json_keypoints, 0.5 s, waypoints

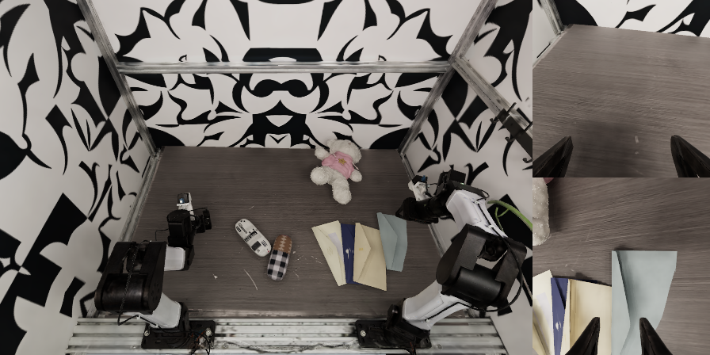R 336 -409 123, 35 18 -92, -8 -97 -22, 33. L 375 319 74, 89 7 -45, 10 -99 3, 88. Camera -123 66 904, 62 -1 -78, 0 -100 1
{"right": {"points": [294.0, -431.1, 233.0, 337.8, -383.6, 128.5, 333.4, -435.0, 116.7]}, "left": {"points": [268.3, 310.8, 127.8, 380.3, 265.8, 75.5, 370.0, 372.8, 72.1]}}

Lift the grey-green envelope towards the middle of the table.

{"right": {"points": [301.5, -455.9, 231.6, 311.9, -386.6, 130.9, 307.8, -434.2, 111.0]}}
